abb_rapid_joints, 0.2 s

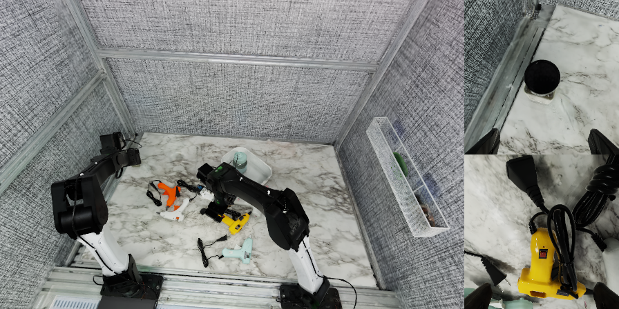R joints 50 124 106 -72 0 -13, 268 14 85, -1 -1 -100, 89 -45 0, 88. L joints 19 106 74 -14 0 0, 473 462 127, 66 22 -72, 32 -95 0, 79. Camera -111 -30 879, 65 2 -76, 6 -100 2
T_ROB_R: MoveAbsJ [50.1,124.0,106.3,-72.4,-0.3,-13.2], vmax, fine, tool0;
T_ROB_R: g_MoveTo 87.9;
T_ROB_L: MoveAbsJ [18.7,106.2,73.8,-13.7,0.1,-0.1], vmax, fine, tool0;
T_ROB_L: g_MoveTo 79.4;

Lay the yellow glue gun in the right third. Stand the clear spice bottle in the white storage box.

T_ROB_R: MoveAbsJ [50.1,124.1,106.3,-72.4,-0.3,-13.2], vmax, fine, tool0;
T_ROB_R: g_MoveTo 88.7;
T_ROB_L: MoveAbsJ [18.7,106.8,74.3,-13.6,0.0,0.0], vmax, fine, tool0;
T_ROB_L: g_MoveTo 78.8;
